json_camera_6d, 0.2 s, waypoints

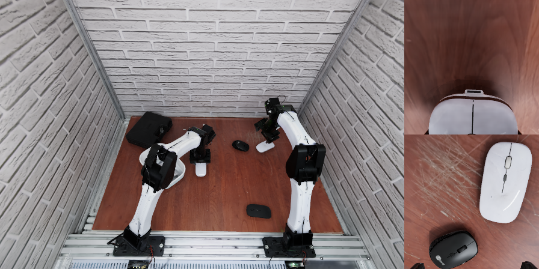R 327 7 980, -4 43 90, 52 78 -35, 78. L -6 153 974, 5 62 78, 100 -3 -4, 56. Camera 881, 1 -63 -77
{"right": {"position": [0.327, 0.007, 0.980], "rotation": [0.851, -0.461, 0.250, 0.523, 0.779, -0.346], "gripper": 0.078}, "left": {"position": [-0.006, 0.153, 0.974], "rotation": [0.001, -0.782, 0.624, 0.999, -0.033, -0.043], "gripper": 0.056}}

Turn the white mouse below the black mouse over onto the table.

{"right": {"position": [0.348, 0.025, 0.995], "rotation": [0.874, -0.442, 0.203, 0.481, 0.722, -0.498], "gripper": 0.078}, "left": {"position": [-0.017, 0.167, 0.975], "rotation": [0.000, -0.760, 0.650, 1.000, 0.010, 0.011], "gripper": 0.049}}
